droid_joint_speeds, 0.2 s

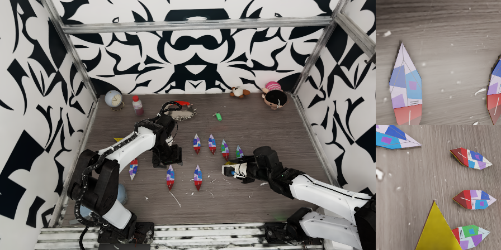R joints 34 65 22 2 -13 -61, 238 -99 93, 49 61 -62, 80 -3 60, 32. L joints -25 90 62 -54 15 -29, 241 142 95, -3 -28 -96, 6 -96 28, 64. Camera -148 70 882, 60 1 -80, 1 -100 -1

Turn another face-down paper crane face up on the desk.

[-0.15, 0.39, -0.08, 0.82, -0.49, -0.42, 0.72, 0.22, 0.06, -0.03, 0.31, 0.70, 0.11, 0.32]
